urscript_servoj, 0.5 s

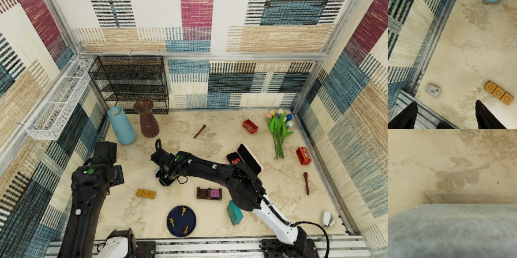R joints 60 140 120 -47 6 11, 299 175 27, 26 27 -93, 73 -68 0, 38. L joints 4 56 60 -69 -24 -12, 205 383 207, 35 42 -84, 41 -87 -27, 70. Camera -108 54 875, 63 0 -77, -1 -100 -1
servoj([1.0474, 2.4500, 2.0901, -0.8253, 0.0979, 0.1944]) # right
rq_move(149) # right
servoj([0.0615, 0.9738, 1.0491, -1.2109, -0.4102, -0.2108]) # left
rq_move(62) # left

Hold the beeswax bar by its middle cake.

servoj([1.0303, 2.3041, 2.0178, -0.8947, 0.0932, 0.2038]) # right
rq_move(151) # right
servoj([-0.0734, 1.0054, 0.9647, -1.1794, -0.4077, -0.6763]) # left
rq_move(100) # left
